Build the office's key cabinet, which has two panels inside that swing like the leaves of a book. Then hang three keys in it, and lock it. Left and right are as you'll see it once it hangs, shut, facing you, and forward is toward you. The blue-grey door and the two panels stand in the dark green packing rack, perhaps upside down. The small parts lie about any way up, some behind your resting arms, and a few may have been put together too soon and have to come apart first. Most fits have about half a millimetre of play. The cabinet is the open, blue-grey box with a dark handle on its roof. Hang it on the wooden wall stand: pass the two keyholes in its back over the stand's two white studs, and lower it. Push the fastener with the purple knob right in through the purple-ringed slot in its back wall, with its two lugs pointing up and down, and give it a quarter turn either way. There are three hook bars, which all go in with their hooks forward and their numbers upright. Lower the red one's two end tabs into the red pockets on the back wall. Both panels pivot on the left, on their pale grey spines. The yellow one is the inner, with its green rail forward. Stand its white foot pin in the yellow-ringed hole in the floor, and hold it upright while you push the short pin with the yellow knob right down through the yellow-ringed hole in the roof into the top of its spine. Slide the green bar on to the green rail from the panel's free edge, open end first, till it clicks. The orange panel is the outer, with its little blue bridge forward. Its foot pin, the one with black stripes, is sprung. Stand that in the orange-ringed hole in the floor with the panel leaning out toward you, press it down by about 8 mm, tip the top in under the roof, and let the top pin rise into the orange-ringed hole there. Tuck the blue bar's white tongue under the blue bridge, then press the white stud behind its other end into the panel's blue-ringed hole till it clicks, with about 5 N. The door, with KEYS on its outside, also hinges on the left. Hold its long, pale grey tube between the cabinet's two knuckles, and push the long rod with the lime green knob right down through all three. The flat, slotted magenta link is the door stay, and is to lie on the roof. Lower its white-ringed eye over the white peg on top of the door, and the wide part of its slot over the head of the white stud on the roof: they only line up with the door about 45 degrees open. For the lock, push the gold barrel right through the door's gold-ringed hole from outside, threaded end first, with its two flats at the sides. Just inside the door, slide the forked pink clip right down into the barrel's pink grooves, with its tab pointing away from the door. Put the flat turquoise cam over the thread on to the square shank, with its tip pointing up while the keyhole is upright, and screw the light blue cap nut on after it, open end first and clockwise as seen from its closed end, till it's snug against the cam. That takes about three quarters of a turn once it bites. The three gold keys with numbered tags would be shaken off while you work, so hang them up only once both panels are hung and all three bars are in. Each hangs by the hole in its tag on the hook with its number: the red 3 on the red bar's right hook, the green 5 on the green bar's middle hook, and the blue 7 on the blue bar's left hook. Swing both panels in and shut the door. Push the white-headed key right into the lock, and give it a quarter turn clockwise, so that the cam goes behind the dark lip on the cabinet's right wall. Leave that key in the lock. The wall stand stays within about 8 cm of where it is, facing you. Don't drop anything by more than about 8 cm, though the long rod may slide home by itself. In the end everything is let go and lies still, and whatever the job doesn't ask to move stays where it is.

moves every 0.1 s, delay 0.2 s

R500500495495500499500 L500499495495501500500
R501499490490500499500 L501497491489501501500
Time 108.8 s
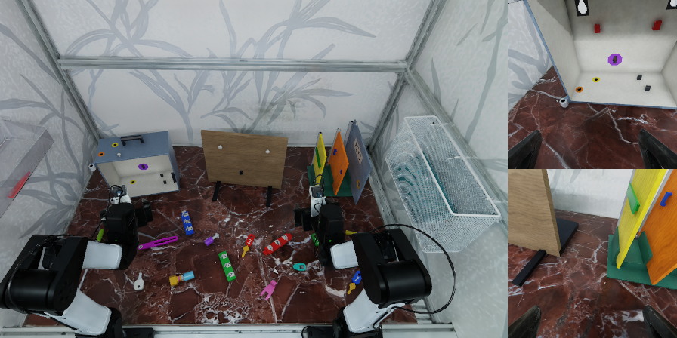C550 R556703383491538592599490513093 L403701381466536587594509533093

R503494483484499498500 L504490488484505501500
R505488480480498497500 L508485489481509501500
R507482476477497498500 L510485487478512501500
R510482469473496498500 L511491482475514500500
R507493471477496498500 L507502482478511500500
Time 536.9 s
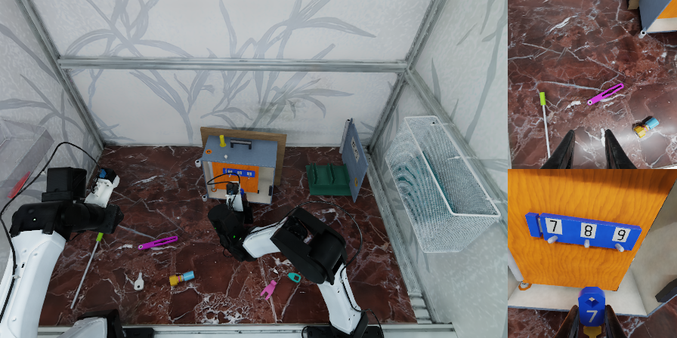C550 R495698388513523597599489490021 L415669350510585552598500481029

R482481508508501509490
R486484510507501507490
R489485511506501507490
R491486509505501506490
R494487510505501506490
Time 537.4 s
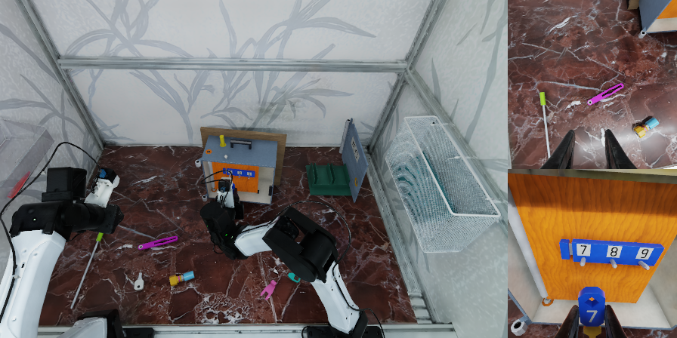C550 R489695391510518598599495490021 L415669350510585552598500481029

R495488511504501505490
R496490512504501505490
R498490513504501505490
R498491511503501504490
R497491508503501504490
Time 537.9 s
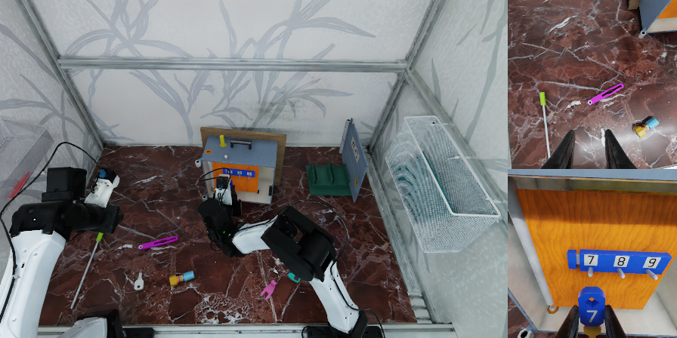C550 R488693393510516598599497490021 L415669350510585552598500481029

R496491506503500504490
R496493505503500504490
R496494505503500504490
R496494505503500504490
R497494504503500504490
R498494503502500503490
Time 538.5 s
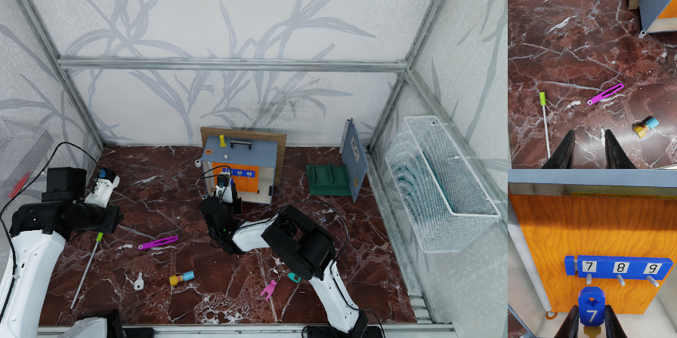C550 R488692394511516598599498490021 L415669350510585552598500481029

R499495502
R499497501
hold
hold
hold
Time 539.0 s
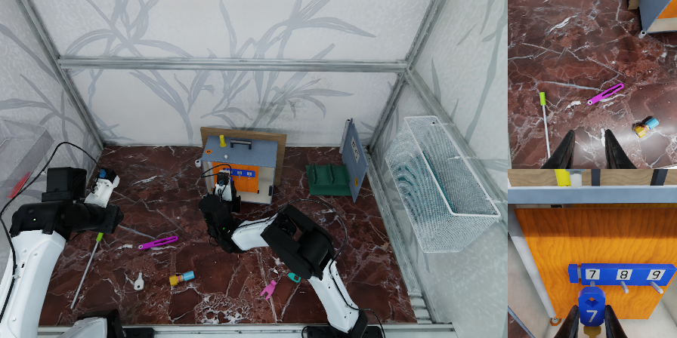C550 R487691395510514598599501490021 L415669350510585552598500481029

R501501502501500501490
R501501504
R501502504
R501502502
hold
hold
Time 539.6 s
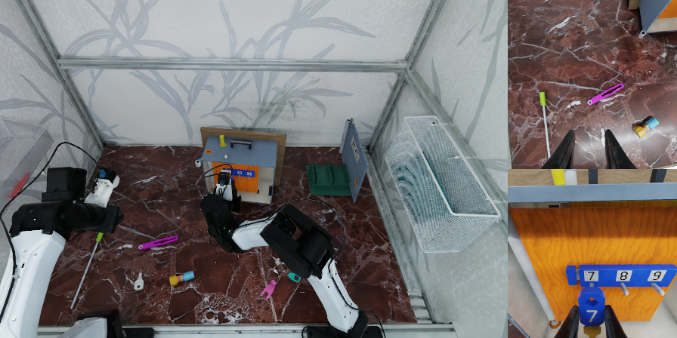C550 R487691396510513599599502489021 L415669350510585552598500481029

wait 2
R500501503
R500502506
R501502506
R501502507
R501502508
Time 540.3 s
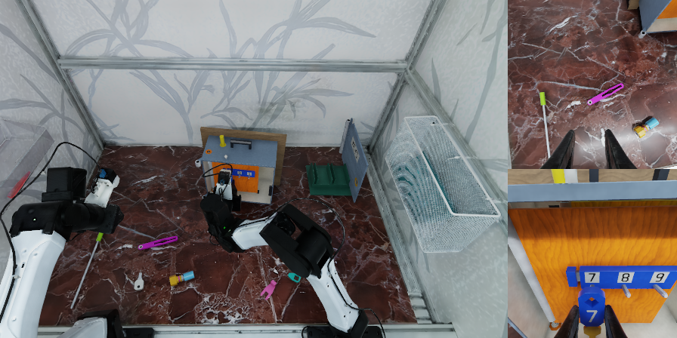C550 R487691397510513599599502490021 L415669350510585552598500481029

R500502507
R500502505
R500501502
hold
hold
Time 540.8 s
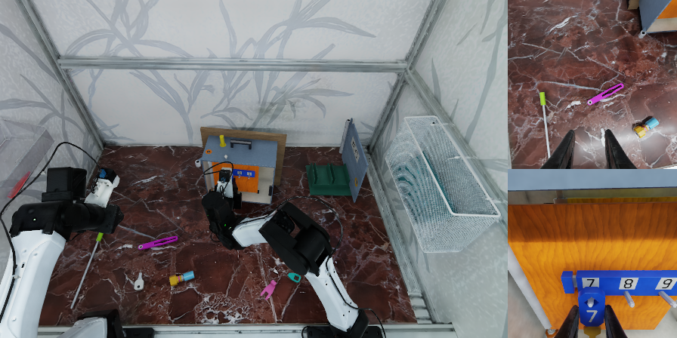C550 R488692399510513599599502489021 L415669350510585552598500481029

hold
R500500500500500501514
R500500500500500501509
R500500500500500500507
hold
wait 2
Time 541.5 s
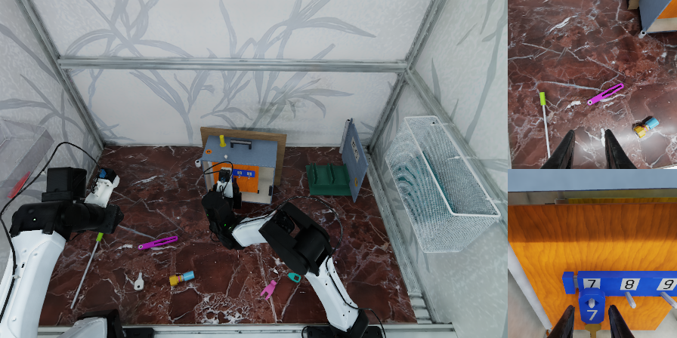C550 R488692399510513599599502490030 L415669350510585552598500481029

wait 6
R499500493500501501500 L492507504496497502500
R498500487 L484515508493495505500
R496499479501500504500 L475523512489493508500
R496498473501500506500 L469526515487492511500
R496496474501500506500 L473519513491493510500
R495485479502500511500 L472517514492494511500
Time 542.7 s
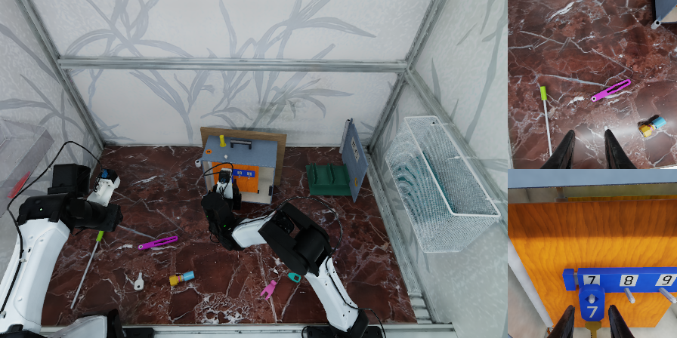C550 R487694397509514599599503490030 L410677352504591542599502486029

R496474485504500517500 L470517515492494512500
R498472487504501517500 L471516515493495511500
R497474487503500518500 L469520515492495511500
R496477487502499519500 L468521515491495512500
R496479488502499518500 L469520515491495512500
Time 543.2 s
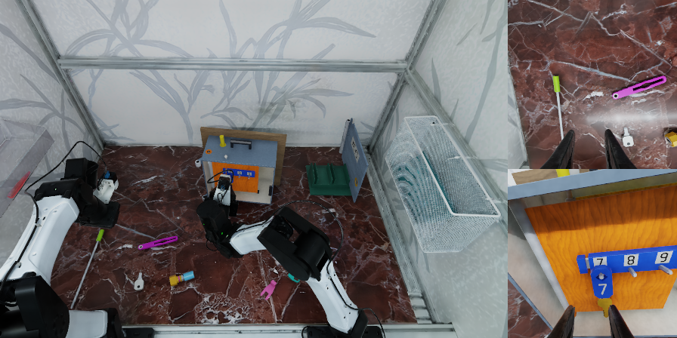C550 R483691392506512599598518492030 L401687357492596528599510493029

R495479488501498517500 L468523516491496511500
R494480488501498517500 L467524515492496511500
R493481488500497517500 L466524515492497511500
R492479488500497518500 L469528514492498508500
R492478488500496519500 L473530514492499504500
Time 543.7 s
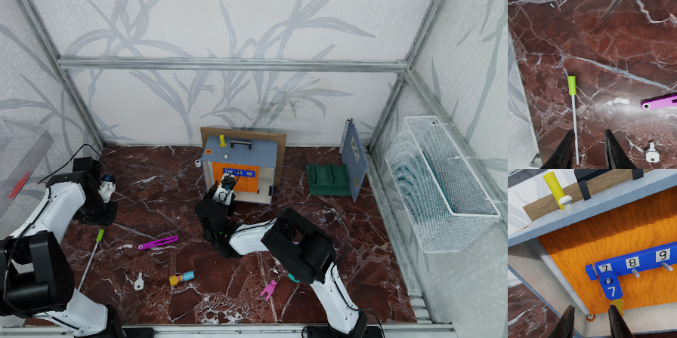C550 R482686391503511599592538493030 L390700362481597513598520497029

R492478489501496518500 L477528512493500502500
R491476488501496520500 L479525506494500499500
R490475487500496523500 L479522500496499496500
R489473486500495525500 L485513499498499497500
R489470487500495526500 L492506501
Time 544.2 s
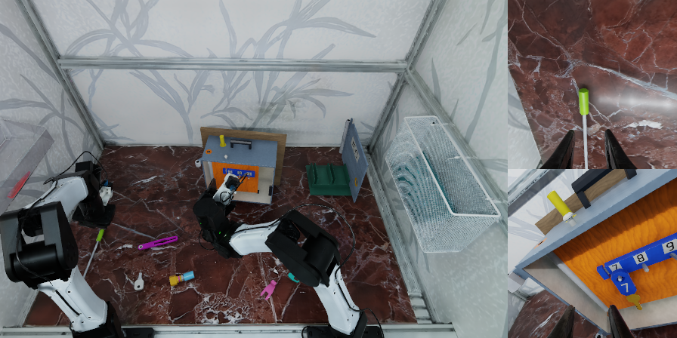C550 R479682389498511599582557495030 L381712364480598503598520498029

R489470487499495527500 L501501503499502498500
R489471487499495527500 L503501502499503498500
R488470487498495527500 L503501501499503499500
R488470486498495527500 L503501500498502499500
R489469486498495527500 L502501500
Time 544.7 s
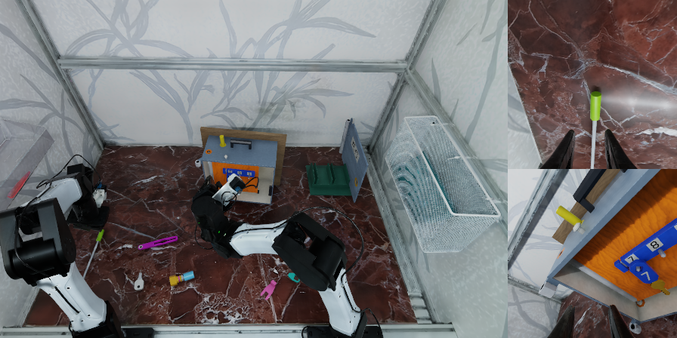C550 R475676386491510599561579498030 L378714364482598503598518500029

R489470486498495527500
R490470486497494527500
R490471487497494526500 L502500498
R493474488498495520500 L502500498
R493475488498496517500
